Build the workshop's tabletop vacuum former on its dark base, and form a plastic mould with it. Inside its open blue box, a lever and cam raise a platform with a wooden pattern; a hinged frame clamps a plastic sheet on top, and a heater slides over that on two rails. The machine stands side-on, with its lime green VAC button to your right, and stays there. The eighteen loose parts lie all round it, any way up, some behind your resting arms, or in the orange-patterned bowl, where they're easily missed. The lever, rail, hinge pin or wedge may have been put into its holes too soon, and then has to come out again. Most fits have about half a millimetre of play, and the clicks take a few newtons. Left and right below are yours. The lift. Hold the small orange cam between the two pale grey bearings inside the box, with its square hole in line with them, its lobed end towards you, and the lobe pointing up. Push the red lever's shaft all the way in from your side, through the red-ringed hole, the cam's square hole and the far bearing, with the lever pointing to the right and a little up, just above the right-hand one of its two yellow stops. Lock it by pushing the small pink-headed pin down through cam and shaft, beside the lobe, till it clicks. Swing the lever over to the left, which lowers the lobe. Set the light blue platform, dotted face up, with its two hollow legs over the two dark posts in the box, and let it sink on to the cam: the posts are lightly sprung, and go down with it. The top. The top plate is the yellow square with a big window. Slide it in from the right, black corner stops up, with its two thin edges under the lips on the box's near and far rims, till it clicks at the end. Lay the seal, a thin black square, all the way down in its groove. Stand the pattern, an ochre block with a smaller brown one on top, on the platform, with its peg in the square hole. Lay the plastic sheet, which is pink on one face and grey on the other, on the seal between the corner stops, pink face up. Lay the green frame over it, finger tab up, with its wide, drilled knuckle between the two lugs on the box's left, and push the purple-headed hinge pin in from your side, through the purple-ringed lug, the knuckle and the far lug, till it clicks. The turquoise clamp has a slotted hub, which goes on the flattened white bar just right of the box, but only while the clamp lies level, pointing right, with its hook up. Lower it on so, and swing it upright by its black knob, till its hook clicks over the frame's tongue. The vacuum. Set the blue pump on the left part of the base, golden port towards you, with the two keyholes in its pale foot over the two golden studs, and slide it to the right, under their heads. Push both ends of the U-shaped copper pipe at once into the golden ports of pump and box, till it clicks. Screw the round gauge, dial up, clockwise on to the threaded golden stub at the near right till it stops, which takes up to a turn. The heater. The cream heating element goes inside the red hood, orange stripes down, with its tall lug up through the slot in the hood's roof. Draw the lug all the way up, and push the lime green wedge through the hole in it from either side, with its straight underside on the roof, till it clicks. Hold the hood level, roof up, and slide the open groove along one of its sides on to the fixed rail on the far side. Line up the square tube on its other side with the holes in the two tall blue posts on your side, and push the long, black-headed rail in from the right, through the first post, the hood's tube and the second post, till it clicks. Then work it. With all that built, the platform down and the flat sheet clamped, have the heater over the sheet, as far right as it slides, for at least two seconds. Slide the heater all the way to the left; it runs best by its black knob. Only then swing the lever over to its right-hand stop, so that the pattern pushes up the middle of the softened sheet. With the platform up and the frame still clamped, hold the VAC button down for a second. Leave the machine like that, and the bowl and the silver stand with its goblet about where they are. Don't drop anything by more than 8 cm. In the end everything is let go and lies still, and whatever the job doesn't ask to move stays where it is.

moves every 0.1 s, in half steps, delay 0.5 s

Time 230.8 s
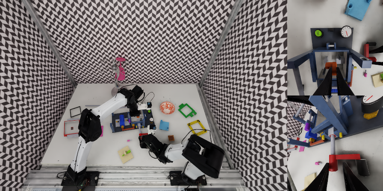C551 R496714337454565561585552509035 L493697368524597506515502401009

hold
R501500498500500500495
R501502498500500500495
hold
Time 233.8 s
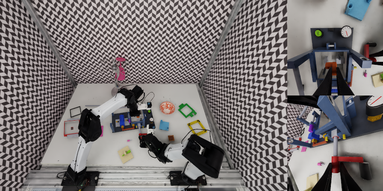C551 R494712338453563562584553510020 L493697368524597506515502401009

L500506500
L500508500
L500508500
L502508501
L503504503
L504500506
L506498506
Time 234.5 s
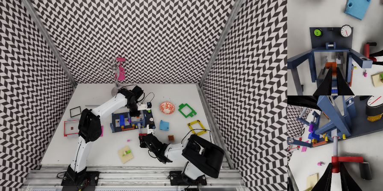C551 R494712338453563562584553510020 L493698368523597505515501401009

L506498506
L506498506
L504498506
L503498503
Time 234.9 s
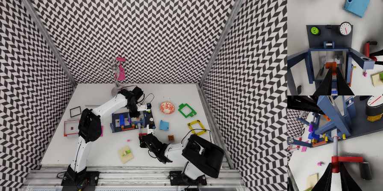C551 R494712338453563562584553510020 L492699367522597504515500401009

hold
hold
hold
hold
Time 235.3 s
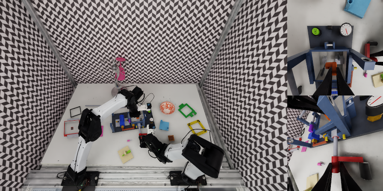C551 R494712338453563562584553510020 L493699368523597504515501401009

L497502503
L496504507
L496504507
L499504504
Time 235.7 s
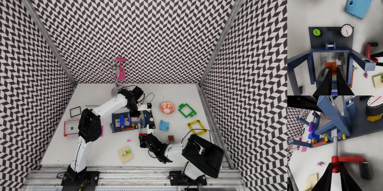C551 R494712338453563562584553510020 L493699368523597505515502401009

L499504502
L499504502
L499504502
L499504502
L499504502
L499504502
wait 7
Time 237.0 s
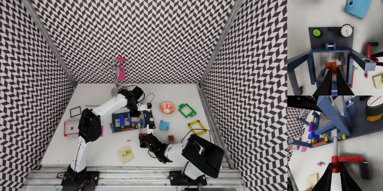C551 R494712338453563562584553510020 L493699368524597505515502401009

L500506500497500501492
L499510502
L501514503
L499516502
L502516501
L502516501
L502514501
L500516500
L499516497
L499516497
L499516497
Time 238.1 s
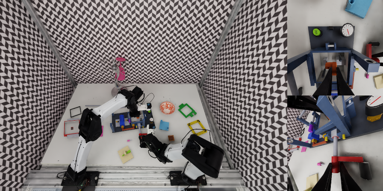C551 R494712338453563562584553510020 L493700369523597505515501401009

L497516497
L497514497
L497512497
L499506497
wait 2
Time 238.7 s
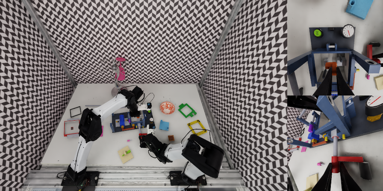C551 R494712338453563562584553510020 L493700369524597505515502401009

hold
L500506500
L500510500498498499492
L500514500
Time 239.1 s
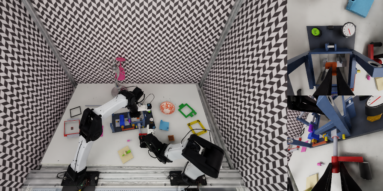C551 R495712338453563562584553510020 L493702369523597504515501401009

L500516500
L502516501
L501516503
L502510501
L502506501
hold
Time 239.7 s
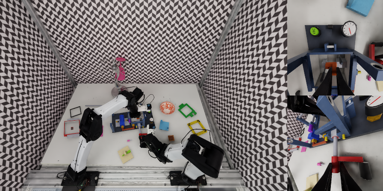C551 R495712338453563562584553510020 L493703369523597504515500401009

hold
hold
L503500499499500502492
L506500496497502508492
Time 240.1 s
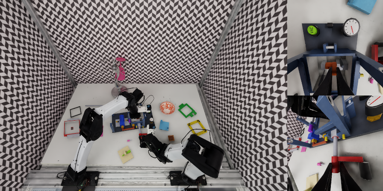C551 R495712338453563562584553510020 L493706369523597503515500401009

L506498496497502508492
L504494499
L500488500
L502484501
L501486503
L502486501
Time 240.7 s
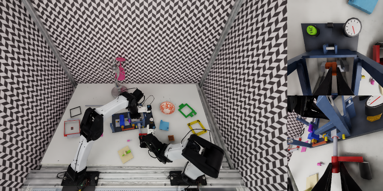C551 R495712338453563562584553510020 L493707369522597503515499401009

L502488501
L502492501
L502496501
hold
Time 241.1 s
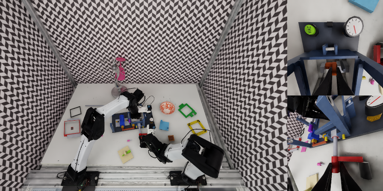C551 R495712338453563562584553510020 L493707369522598501515498401009

hold
hold
hold
R499500502501500485490
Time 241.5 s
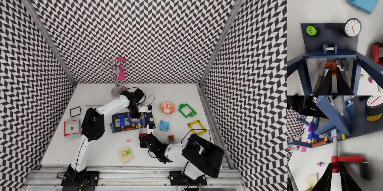C551 R495712338453563562584553510020 L493706369521598502514499401009

R496500505503498472490
R499500510505500460490
R501502511507498454490
R501502515508498452490
R500502517508498452490
